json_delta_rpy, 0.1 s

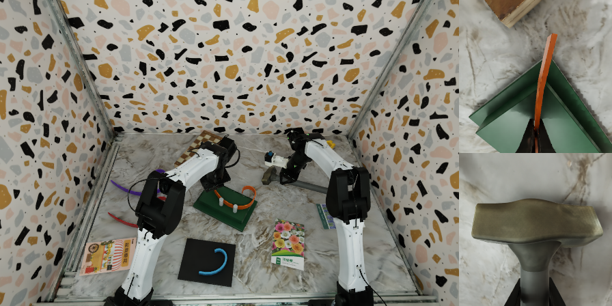R 463 -190 37, 2 22 -97, 88 -46 -9, 25. L 410 94 58, 16 5 -99, 43 -90 2, 3. Camera -125 75 882, 65 -4 -76, -1 -100 4

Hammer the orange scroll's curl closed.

{"right": {"position": {"x": 1.6, "y": 0.5, "z": 9.2}, "rotation": {"roll": 0.1, "pitch": -1.1, "yaw": -0.2}, "grip": 0.00}, "left": {"grip": 0.00}}
